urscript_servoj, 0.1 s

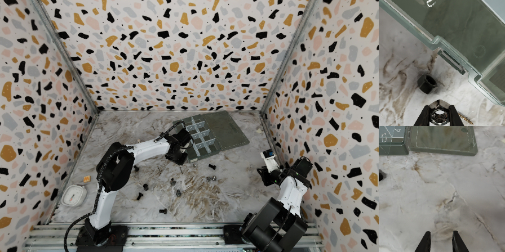R joints -45 66 38 -38 -40 -56, 246 -397 123, 68 24 -69, 33 -94 0, 25. L joints -43 124 93 -46 -4 -13, 344 -5 39, 21 -11 -97, -49 -87 0, 21. Camera -131 -47 883, 65 -2 -76, -1 -100 1
servoj([-0.7870, 1.1486, 0.6650, -0.6658, -0.7038, -0.9742]) # right
rq_move(188) # right
servoj([-0.7546, 2.1589, 1.6221, -0.8065, -0.0620, -0.2313]) # left
rq_move(198) # left

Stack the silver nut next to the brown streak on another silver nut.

servoj([-0.8389, 2.1484, 1.7145, -0.8866, -0.0616, -0.2279]) # left
rq_move(255) # left
